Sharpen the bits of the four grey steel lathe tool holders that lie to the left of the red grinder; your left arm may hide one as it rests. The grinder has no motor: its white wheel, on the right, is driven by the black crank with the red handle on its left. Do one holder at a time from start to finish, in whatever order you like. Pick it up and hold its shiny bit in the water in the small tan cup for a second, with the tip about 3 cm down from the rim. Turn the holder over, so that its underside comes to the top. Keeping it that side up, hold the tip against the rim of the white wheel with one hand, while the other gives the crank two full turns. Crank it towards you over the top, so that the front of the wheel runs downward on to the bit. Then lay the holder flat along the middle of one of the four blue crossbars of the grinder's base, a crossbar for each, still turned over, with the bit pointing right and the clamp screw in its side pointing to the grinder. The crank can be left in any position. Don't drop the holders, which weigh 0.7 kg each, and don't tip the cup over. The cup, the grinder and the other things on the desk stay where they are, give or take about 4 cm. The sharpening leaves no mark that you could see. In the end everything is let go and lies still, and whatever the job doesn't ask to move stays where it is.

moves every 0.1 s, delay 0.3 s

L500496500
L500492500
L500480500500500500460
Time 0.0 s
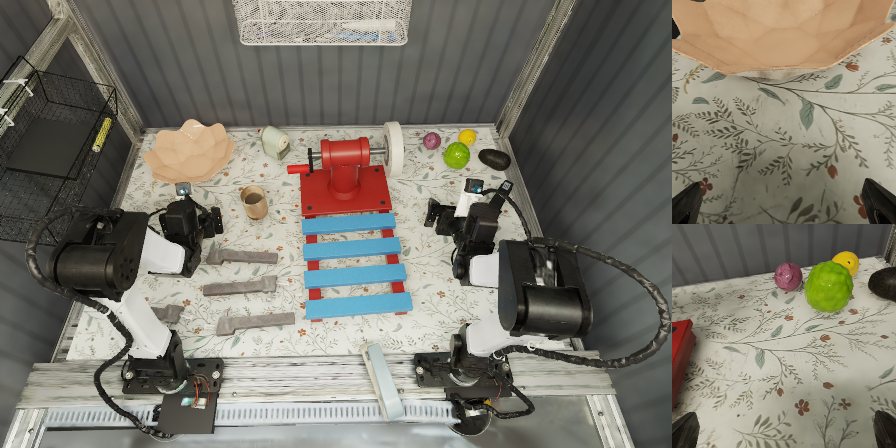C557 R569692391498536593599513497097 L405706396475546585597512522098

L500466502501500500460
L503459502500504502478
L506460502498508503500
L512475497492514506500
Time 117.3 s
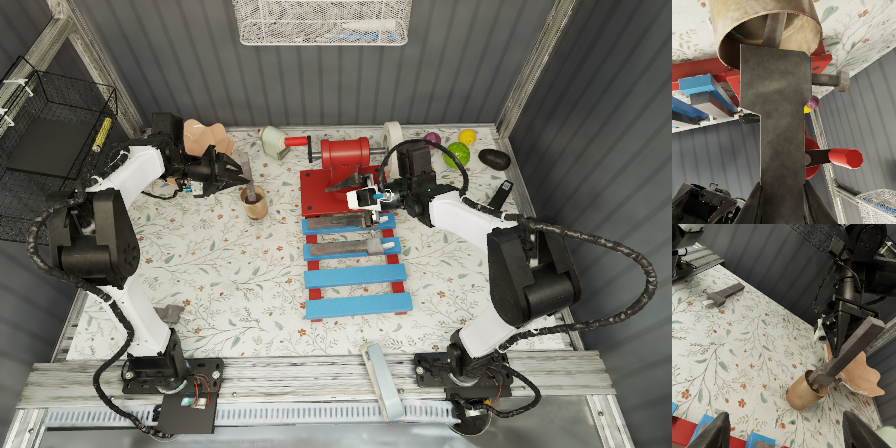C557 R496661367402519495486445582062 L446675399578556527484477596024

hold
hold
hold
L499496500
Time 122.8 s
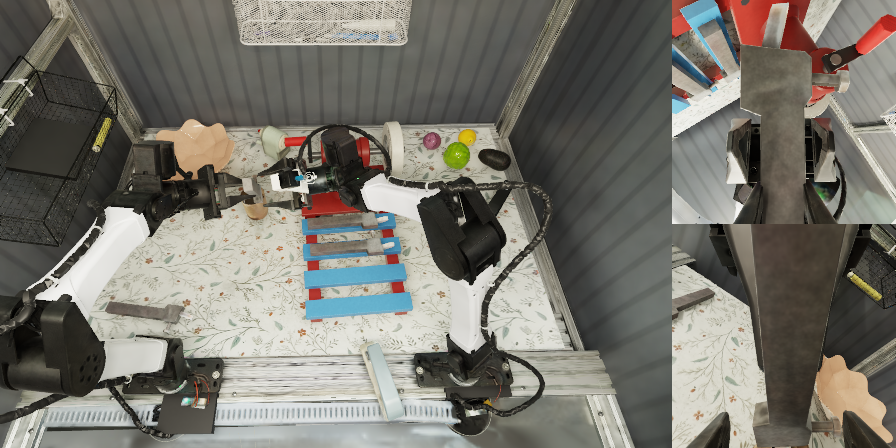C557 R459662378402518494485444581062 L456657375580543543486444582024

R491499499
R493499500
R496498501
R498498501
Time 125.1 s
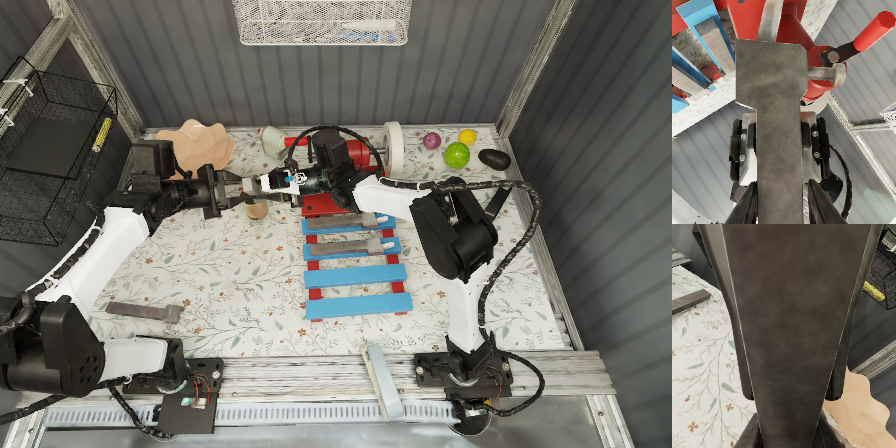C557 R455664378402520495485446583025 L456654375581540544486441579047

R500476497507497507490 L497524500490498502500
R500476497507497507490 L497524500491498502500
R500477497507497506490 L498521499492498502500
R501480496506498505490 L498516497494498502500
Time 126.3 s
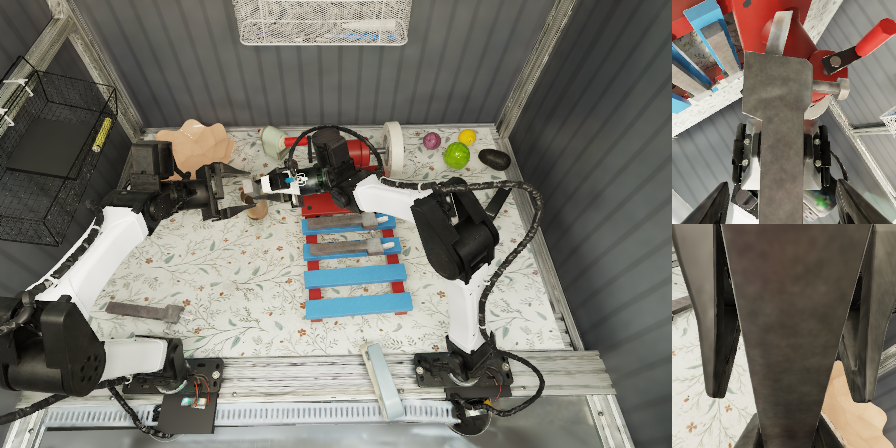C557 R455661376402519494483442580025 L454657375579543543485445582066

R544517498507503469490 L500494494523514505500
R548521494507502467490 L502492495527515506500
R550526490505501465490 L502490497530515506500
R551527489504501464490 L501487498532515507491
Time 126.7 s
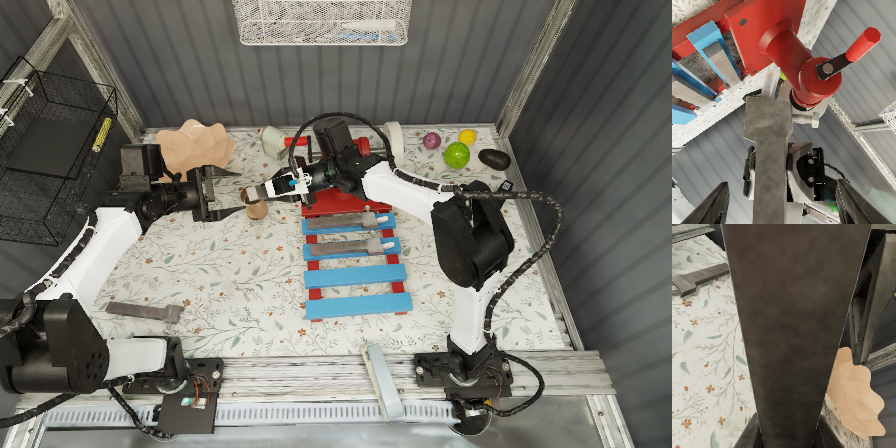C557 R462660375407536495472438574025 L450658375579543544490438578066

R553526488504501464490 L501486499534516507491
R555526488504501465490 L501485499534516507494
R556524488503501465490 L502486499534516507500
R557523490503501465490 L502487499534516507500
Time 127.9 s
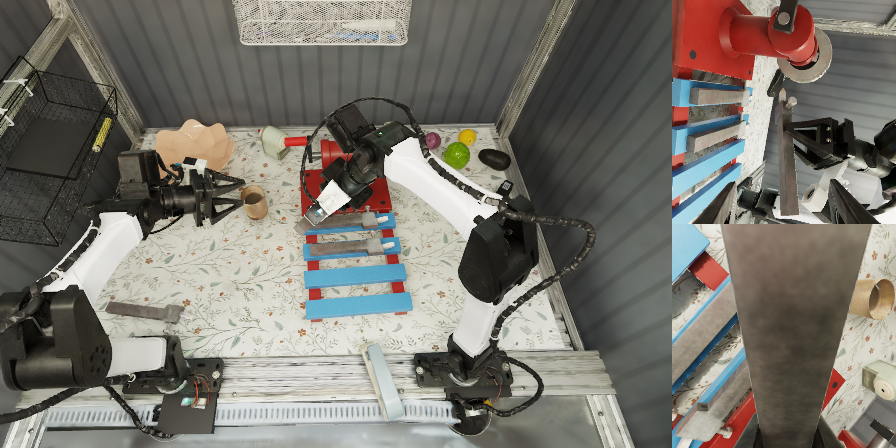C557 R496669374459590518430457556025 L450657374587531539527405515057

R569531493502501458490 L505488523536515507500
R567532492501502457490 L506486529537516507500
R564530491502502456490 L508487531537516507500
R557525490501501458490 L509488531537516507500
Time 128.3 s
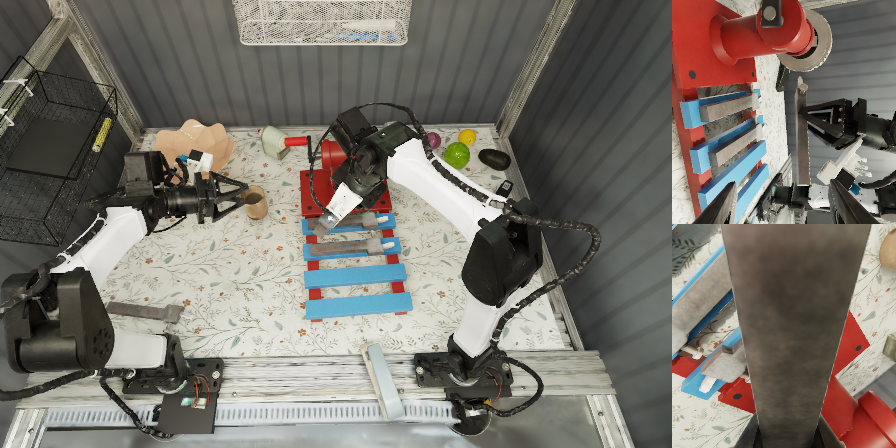C557 R507670377480593530422467552025 L451660376589529534534406490057

R551521489501501460490 L511489530537517507500
R545516490499501466490 L511489530537517507500
R542516490497502469490 L511489529536517506500
R540516489495502473490 L511492527534517506500
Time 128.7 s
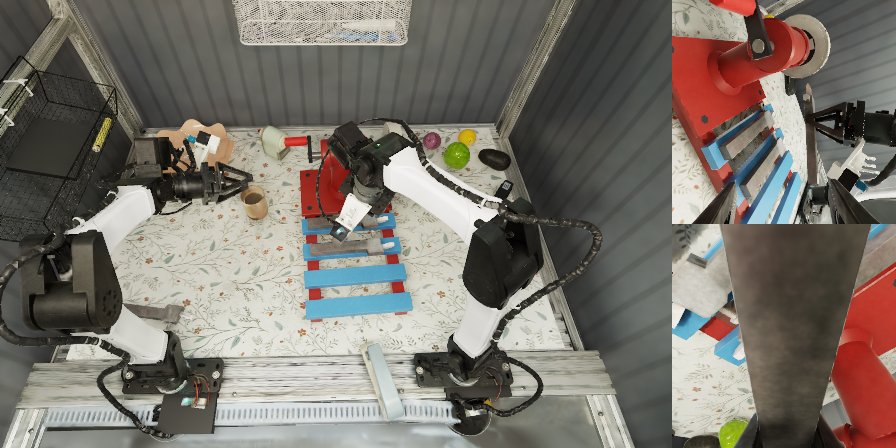C557 R515675378502593537416481552025 L452662386591528531538415463057

R538517488494502474490 L511493526533517506500
R537518487493501475490 L511495526532517506500
R536518486493501476490 L510495525532516506500
R534517486492501477490 L510496525531516506500
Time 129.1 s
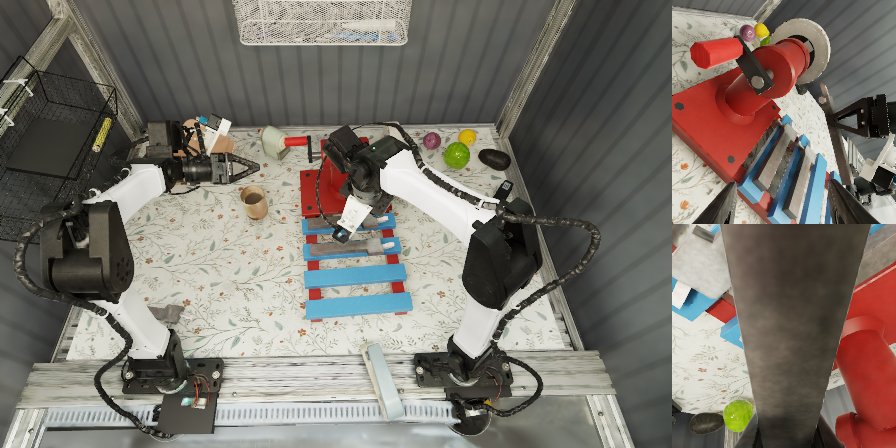C557 R517675379509591541415485551024 L455663397593527527538433436057

R531513488493501480490 L511497524530517506500
R526509490494501483490 L511498524530517506500
R522503491496500487490 L511499522528516505500
R517500492497500490490 L508499511521513503500
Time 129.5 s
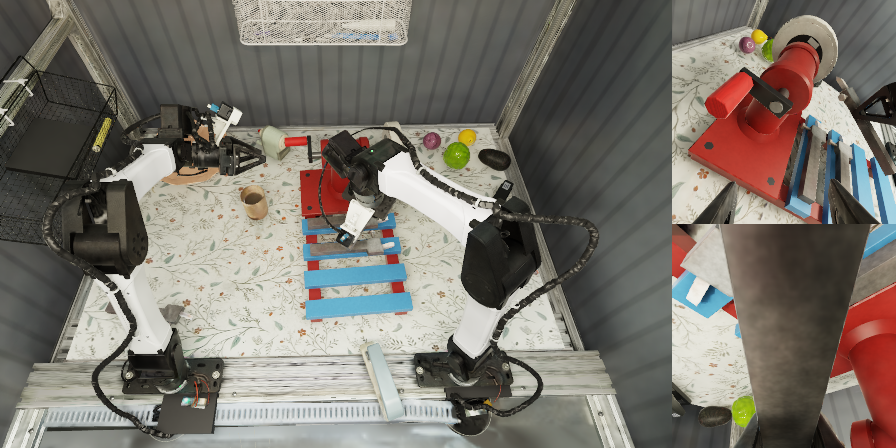C557 R520677378516590539415493552025 L457664407593528522533457416057

R513499493497500493490 L507498510519511502500
R509500494498500495490 L507497509517511502500
R505500496498500497490 L507495512517510502500
R502500498 L507497509514509502500
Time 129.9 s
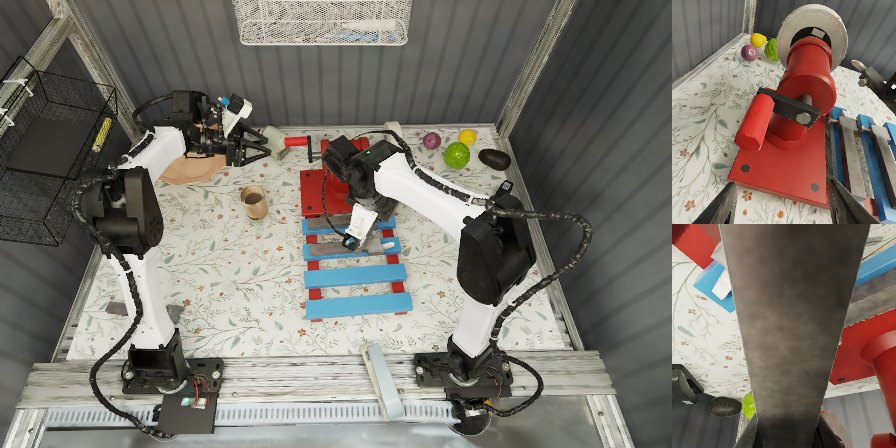C557 R524679377525589537415502552025 L459666415594530518524479405057

L506498505512508501500
L505498504511508501500
L505498505511507501500
L505498506511507502500
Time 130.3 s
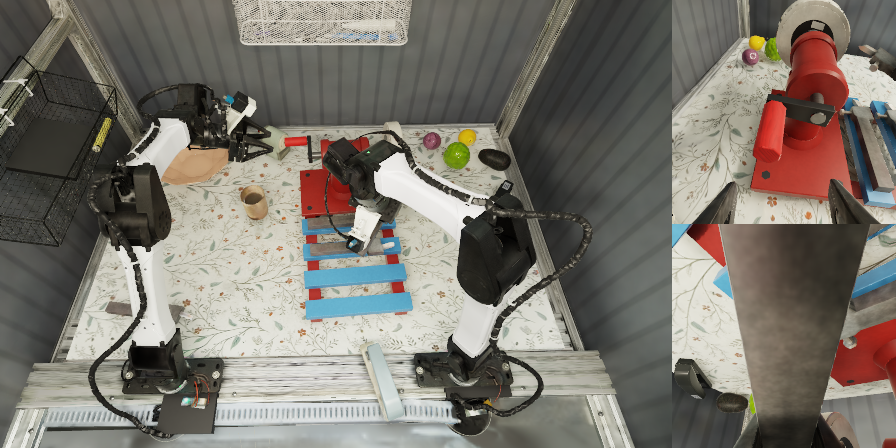C557 R526679376528589536415506552025 L460667419594531515518494402057

L505498503509506501500
L505498502508505501500
L504499501506504501500
L503498501505504500500
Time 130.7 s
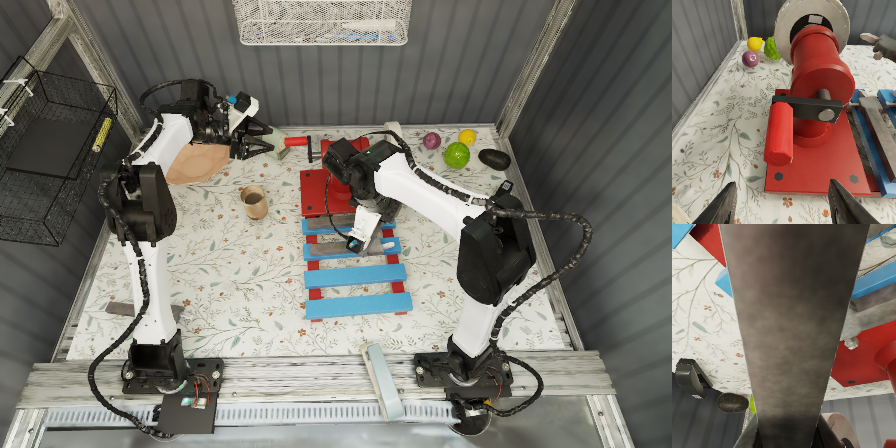C557 R526679375528589536415506552025 L461667421594532513513504401057

L503498501504503500500
L503499500502502499500
L503498499
L503498500
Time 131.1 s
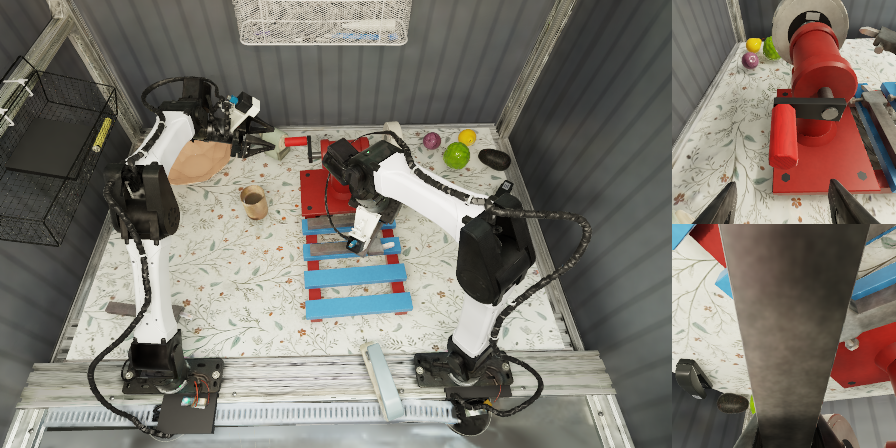C557 R526679376529589535415507552025 L461667422594533512510509401057

L502498500
L502498500
L501498500
L501497499
L501497499
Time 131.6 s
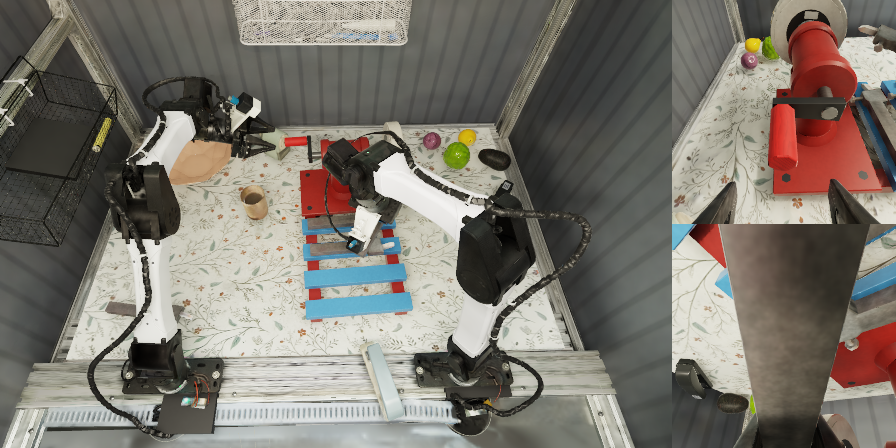C557 R526679375529589535415507552025 L461667422594533512509510401057

L501497499
L501497499
L501498499
hold
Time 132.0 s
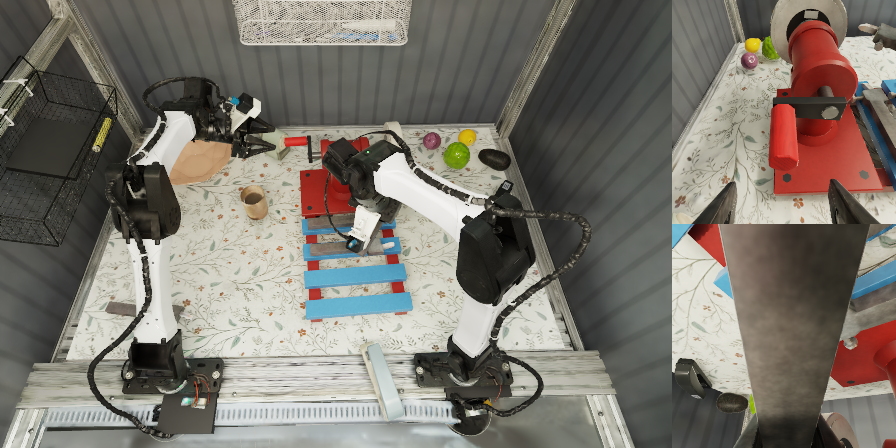C557 R526679376528589536415506552025 L461667422594533512509510401057

hold
hold
hold
R500500501 L502501501
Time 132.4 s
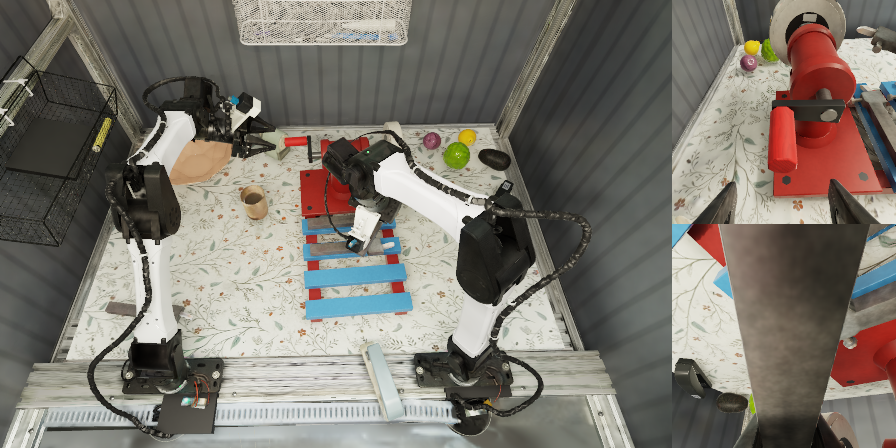C557 R526679376528589536415506552025 L462667422594532511509510401057

R500500503 L505502501
R500500507 L513505502
R500500510 L521508503
R500501512 L524510503499500501486
R501501511 L522507504500499501486
R502500510 L516506507501498502493
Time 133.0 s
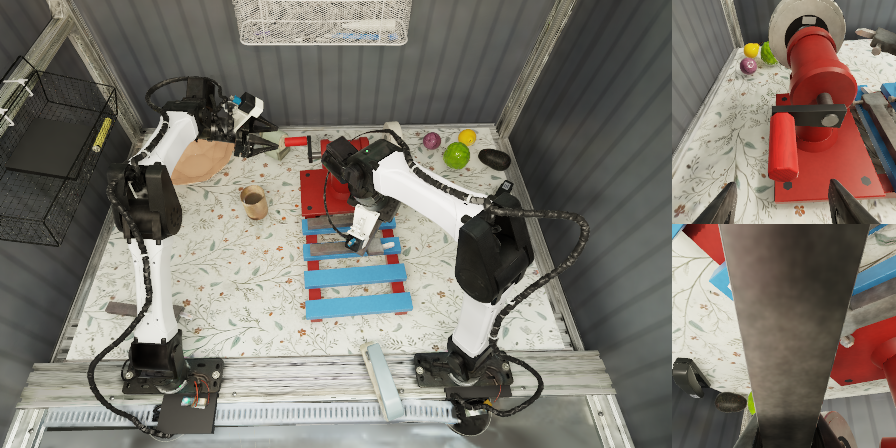C557 R525678377528589536415506552025 L464667422594531511508511401057

R503500509 L510509508500497502500
R502500509 L507509508500496503500
R503500508 L505511508500496503500
R503501508 L505513507499496503500
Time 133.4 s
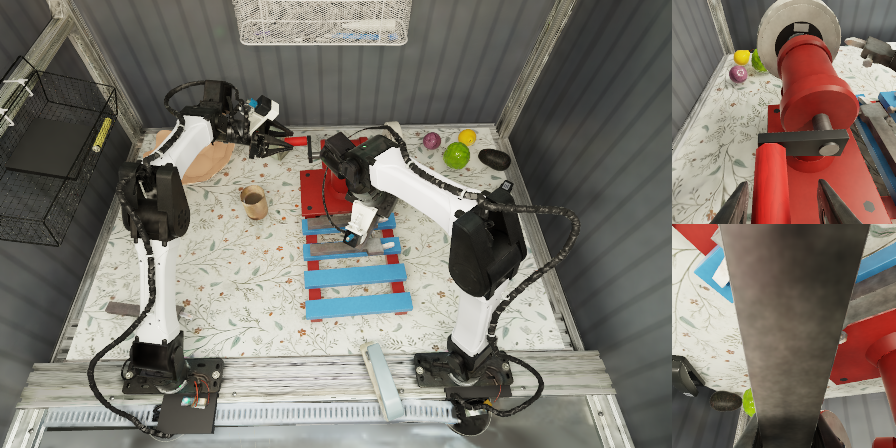C557 R524679380528589536414506551025 L473668421595529507504511401043

R502500507 L504513507499496503500
R502500506 L504513507499496503500
R502500507 L503512506499496504500
R502500508 L501512507499496504500
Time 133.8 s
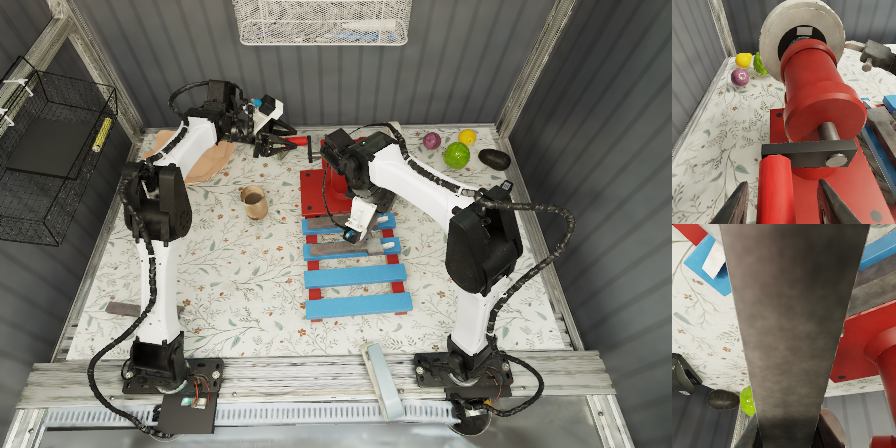C557 R524679382528589536414506551025 L475668422595529508505511401043

R502500508 L499512506499496504500
R501500508 L498512506499496503500
R501500508 L498511506499496503500
R501499508 L498511506499496503500
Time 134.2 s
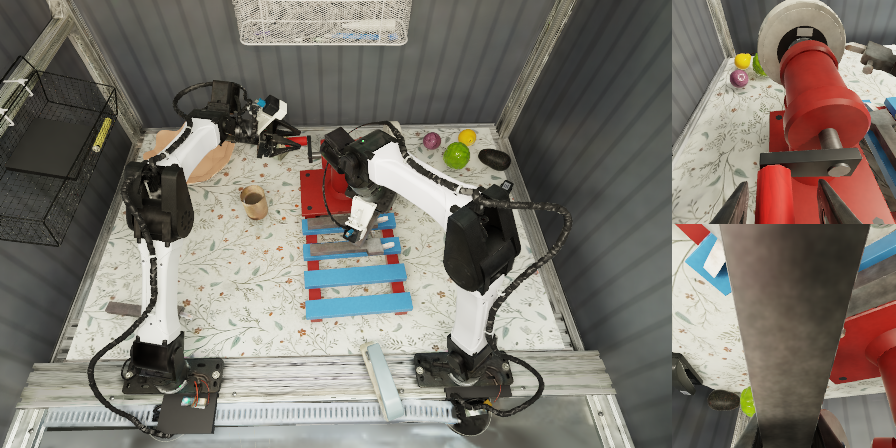C557 R524679382529589535415508551025 L477669422595529508505511401043

R501499507 L497511506499496504500
R501499507 L498509504500497503500
R501499507 L498507503500498502500
R500499506 L499505502
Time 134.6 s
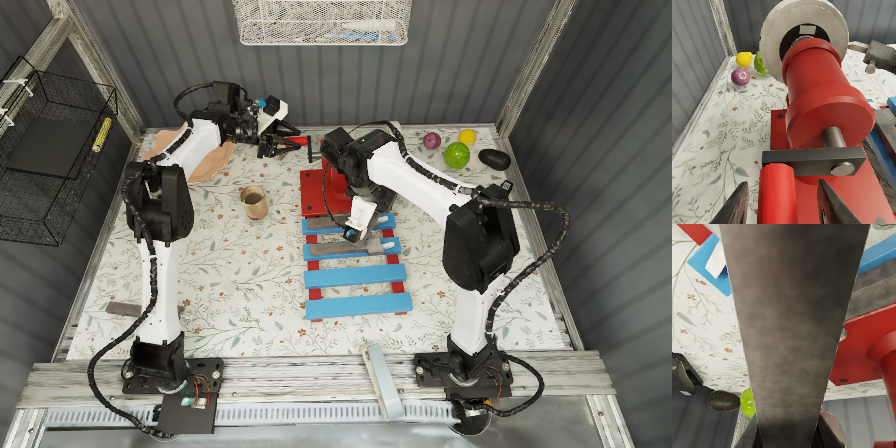C557 R524679382529589534415508551025 L477669423595530509506511401043

R500499506
R499498505
R499498505
R499498505
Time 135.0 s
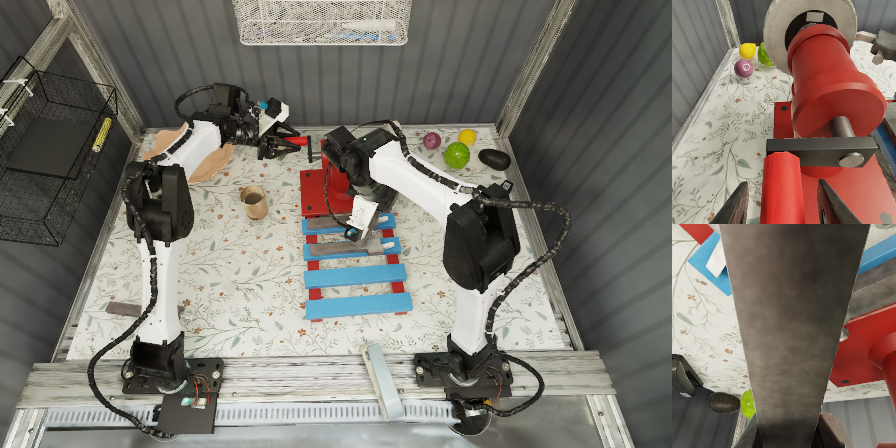C557 R525679382529590533415508551025 L476672424594532511508511401043

R499498505
R499498504 L500499500500500500460
R499498504 L500499499500500500460
R499498504 L500499499500500500480
R499498504 L500499500500500500480
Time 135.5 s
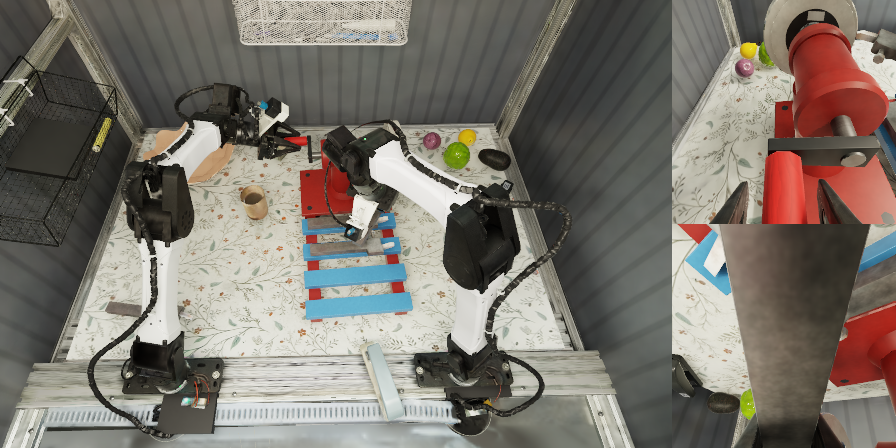C557 R525679382528590534415508551025 L476672424594532511508511401032

R499498503 L500499500500500500479
R499498503 L501486499501501499490
R499498503 L502473498502501498490
R499499503 L504459489501502497490
R499498503 L507446479502504496490
R499498503 L508447466501503497490
R499498503 L509446453500503497490
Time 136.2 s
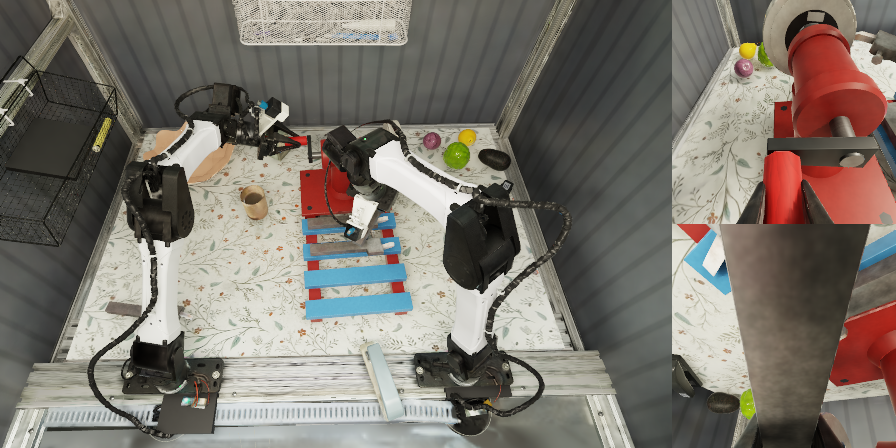C557 R525679383528590534415508551025 L476671424594532511508510401022

R499498503 L509457441497503498490
R499498503 L509477436491502499490
R500498503 L507492454492502499490
R499499503 L505506463495501500490
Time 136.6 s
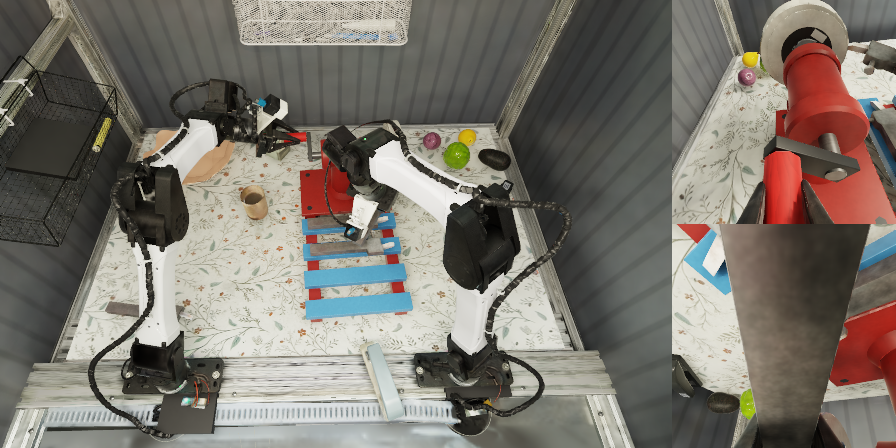C557 R525679383528590534415508551025 L477664419594531512508515401022

R499499503 L504514467497500501490
R499498503 L503514470496500501490
R499498503 L502521478496500502490
R499498503 L500526483497499503490
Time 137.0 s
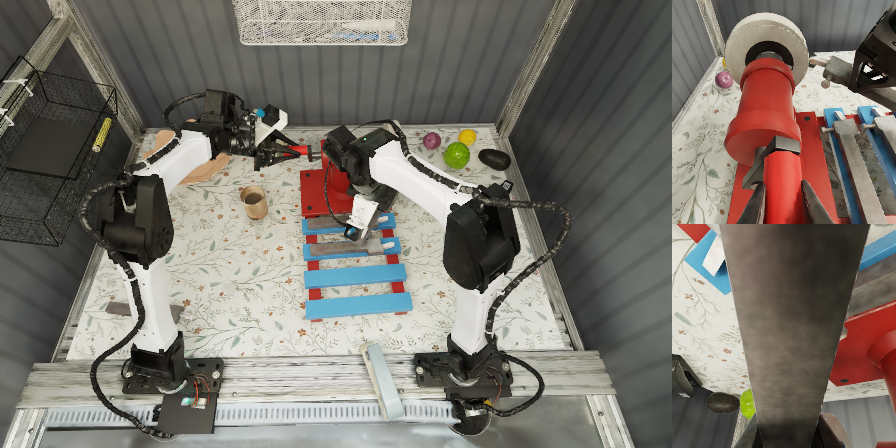C557 R525679383528590534415508551025 L478664406594532510508509401022

R499498503 L499530484497498503490
R499498503 L498536491498498503490
R499498503 L497539497496497503490
R499498503 L497533496493497503490
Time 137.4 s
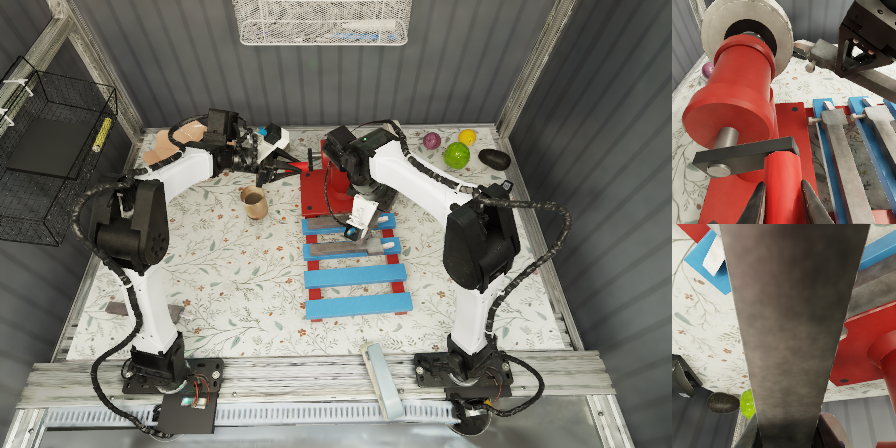C557 R525679383528590534415508551025 L478672401594532511508510401022

R499499503 L495537507492497503490
R499498503 L494539517492496503490
R499499503 L493538528492497502490
R499498503 L493533534494497502490
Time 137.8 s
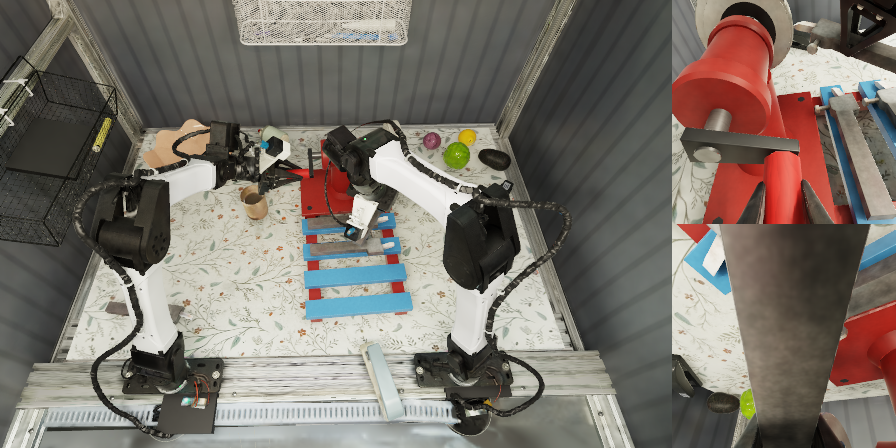C557 R525679383528590534415508551025 L478677402594531513508518402022

R499498503 L494518538495498501490
R499498503 L495507539495499501490
R499498503 L496506527495499501490
R499498503 L497496524496499501490
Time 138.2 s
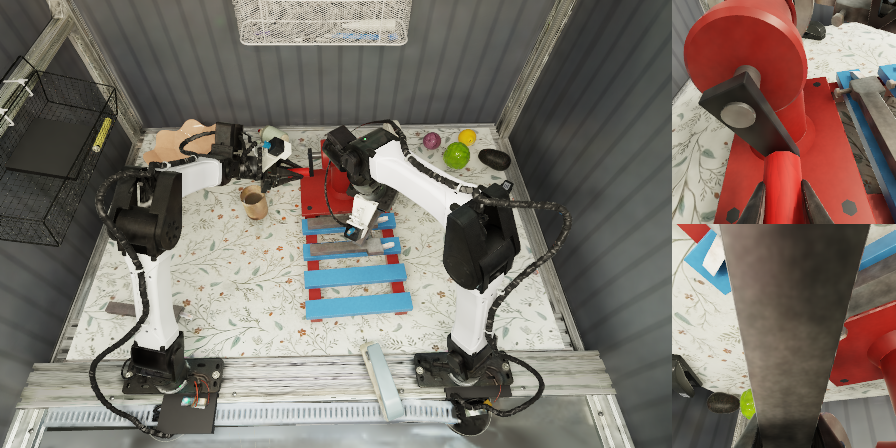C557 R525679383528590534415508551025 L478685410594531513508518402022

R499498503 L498489525496500500490
R499498503 L499473527499501500490
R499499503 L501463523500502499490
R499499503 L502457511
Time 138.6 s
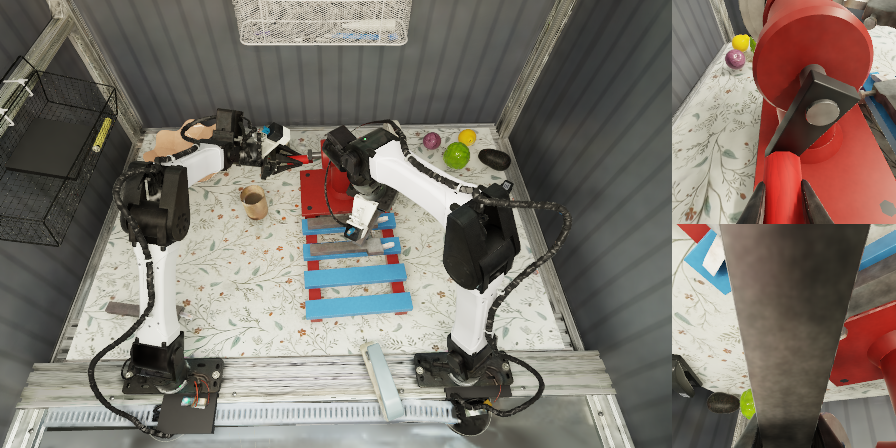C557 R525679383528590534415508551025 L477682420595530512508515401022

R499498503 L504448504506502499490
R499498503 L505445494510502499490
R499498503 L506445485509502499490
R499498503 L507448473509502499490
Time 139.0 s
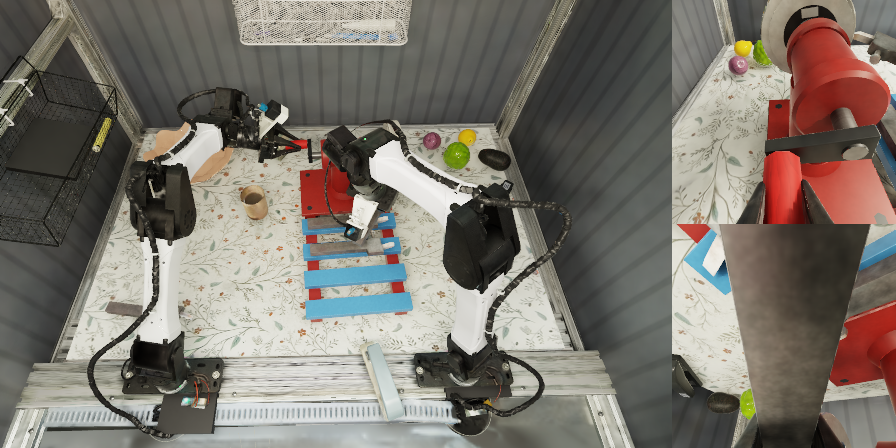C557 R525679383528590534415508551025 L476674424595530508507503400022

R499498503 L508445461508502499490
R499498503 L509453448504502500490
R499499503 L509469440497502500490
R499498503 L508484456496502500490
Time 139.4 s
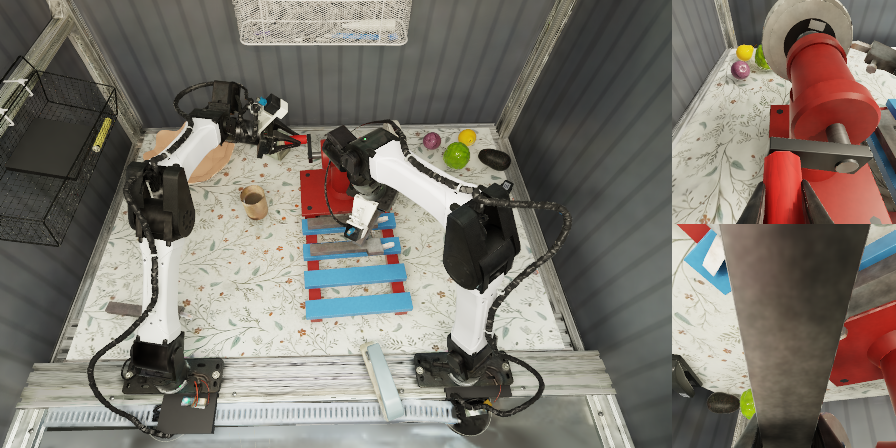C557 R525679383528590534415508551025 L477669423595531510508508401022

R499498503 L506499463497501501490
R499498503 L505508465
R499498503 L504509467497500501490
R499498503 L503518473497500502490
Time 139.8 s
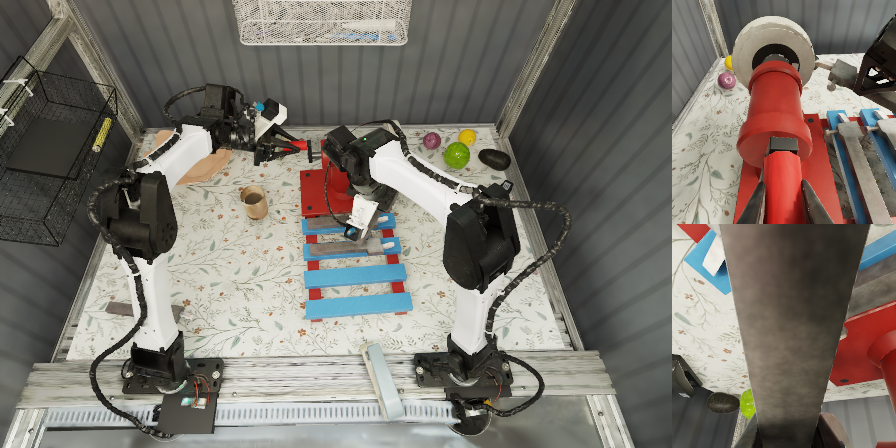C557 R525679383528590534415508551025 L478662410594531510508508401022

R499498503 L501524479498499503490
R499498503 L501525480498499503490
R499498503 L499532486497498504490
R499498503 L498536491496497504490
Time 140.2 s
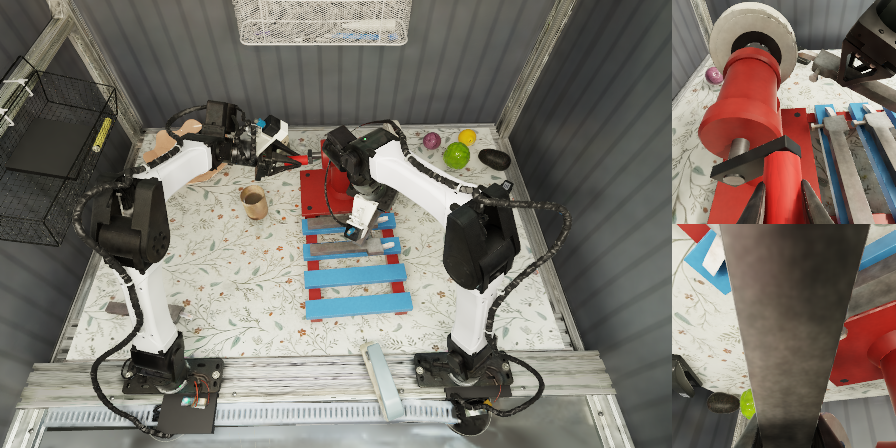C557 R525679383528590534415508551025 L478667403594532510508508401022

R499498503 L497535492494497504490
R499498503 L496537502493496503490
R499498503 L495540512492496503490
R499498503 L493543523492496503490
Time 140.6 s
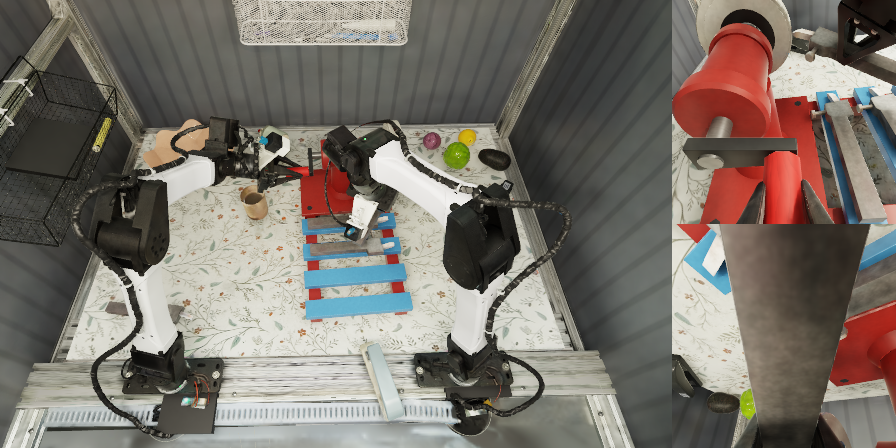C557 R525679383528590534415508551025 L478675401594531512508516402022

R499498503 L493539531493496503490
R499498503 L493525537494497502490
R499498503 L494515540495498501490
R499498503 L495501540495499500490
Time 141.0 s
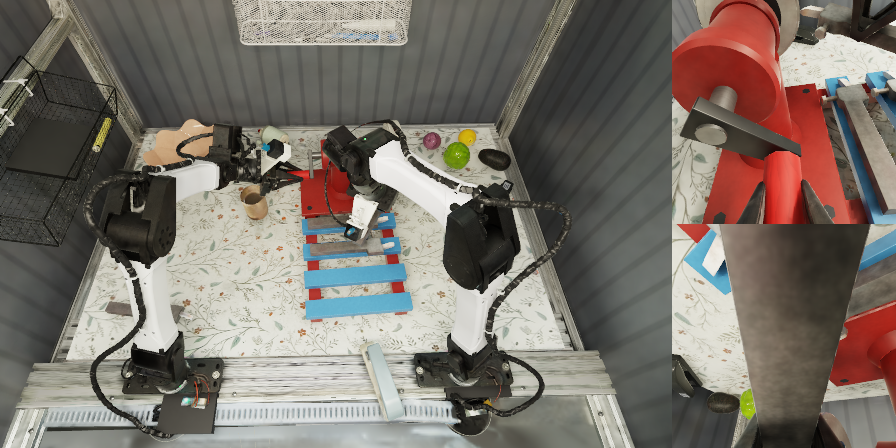C557 R525679383528590534415508551025 L478682406594531513508518402022

R499498503 L496490538496500500490
R499499503 L498478531496501500490
R499499503 L500470525498501500490
R499498503 L502462515500501499490
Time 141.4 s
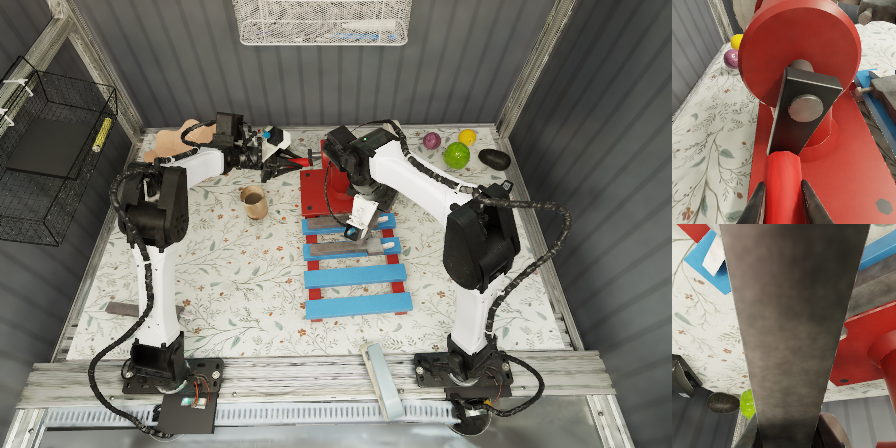C557 R525679383528590534415508551025 L477683418595530513508517402022

R499498503 L503453509504502499490
R499498503 L503453500507501500490
R499498503 L503453490508501501490
R499498503 L503463489510501501490
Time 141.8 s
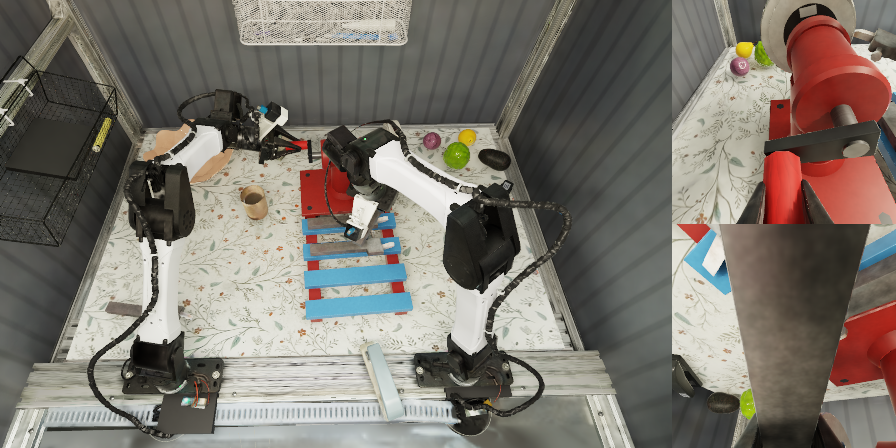C557 R525679383528590534415508551025 L476675424595529508507505400022

R499498503 L502466487510500502490
R499498503 L502468485508500502490
R499498503 L502470484506500501490
R499499503 L502472485
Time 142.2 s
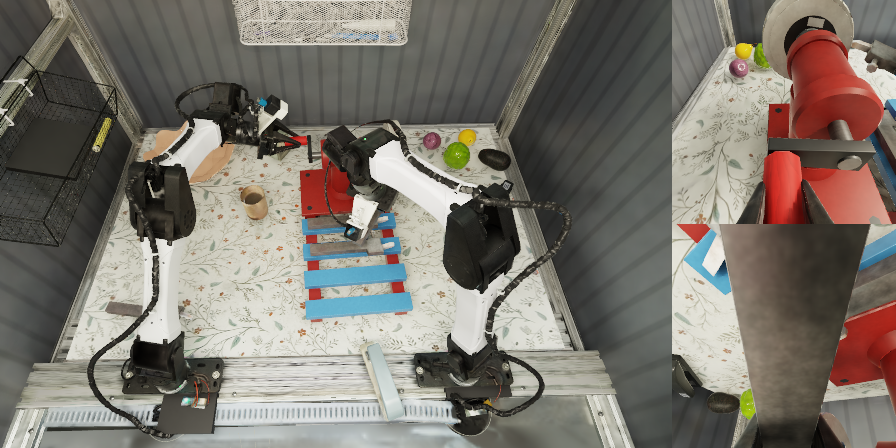C557 R525679383528590534415508551025 L476671424595531508508504400022

R499498503 L502475485
R499498503 L502476486
R499498503 L502477486
R499499503 L502477486
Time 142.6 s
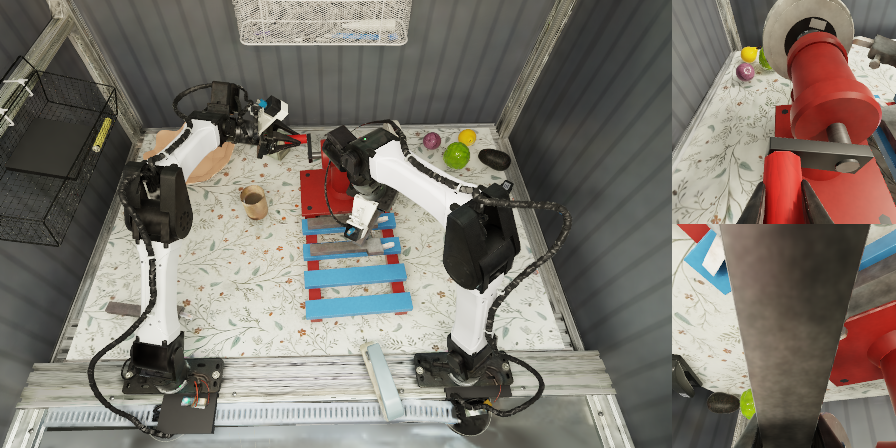C557 R525679383528590534415508551025 L477670423594531511508512401022

R499498503 L501477486
R499498503 L501479487
R499499503 L501481488
R499498503 L501485490
